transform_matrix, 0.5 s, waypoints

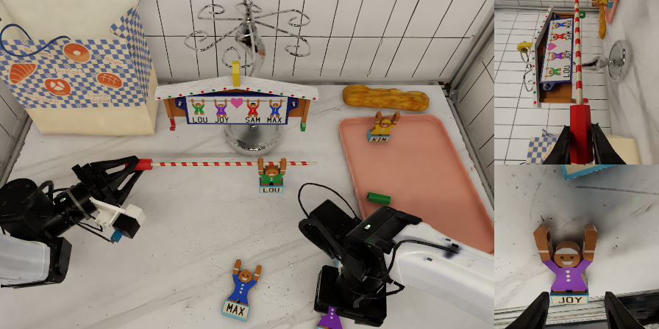R 137 -165 49, -18 3 -98, -26 -97 2, 56. L 374 206 154, 67 -74 0, -4 -4 -100, 20. Camera 4 5 714, 56 -1 -83, -1 -100 1
right matrix: 0.948 -0.258 -0.184 0.137 -0.257 -0.966 0.031 -0.165 -0.186 0.018 -0.982 0.049; gripper: 0.056
left matrix: -0.742 -0.044 0.669 0.374 -0.668 -0.037 -0.743 0.206 0.057 -0.998 -0.002 0.154; gripper: 0.020

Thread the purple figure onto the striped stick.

right matrix: 0.952 -0.261 -0.162 0.141 -0.257 -0.965 0.045 -0.159 -0.168 -0.002 -0.986 0.026; gripper: 0.057
left matrix: -0.742 -0.042 0.669 0.374 -0.668 -0.037 -0.743 0.206 0.056 -0.998 -0.001 0.154; gripper: 0.000
